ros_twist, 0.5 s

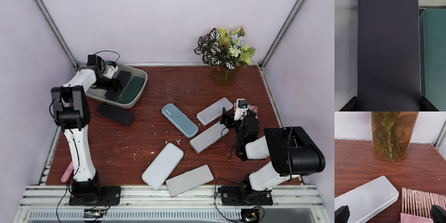R 362 -306 99, 96 -5 -26, -3 -100 7, 94. L 542 298 51, 41 -26 -87, -34 -93 12, 68. Camera -111 10 846, 53 0 -85, 0 -100 0

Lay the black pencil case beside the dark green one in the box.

right_twist: {linear: {x: 0.000, y: 0.000, z: 0.000}, angular: {x: 0.00, y: 0.00, z: 0.00}}
right_gripper: {position: 0.094}
left_twist: {linear: {x: 0.000, y: 0.000, z: -0.001}, angular: {x: 0.00, y: 0.00, z: 0.00}}
left_gripper: {position: 0.050}
